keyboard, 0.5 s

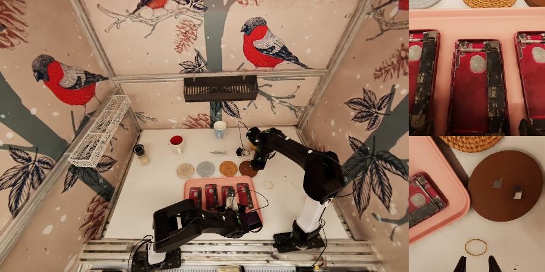R 237 756 453, 0 100 -1, 47 1 88, 21. L 87 832 286, -2 71 70, 100 0 3, 78. Camera 863, -3 74 67, 100 4 0

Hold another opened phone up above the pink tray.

L> f14 s1
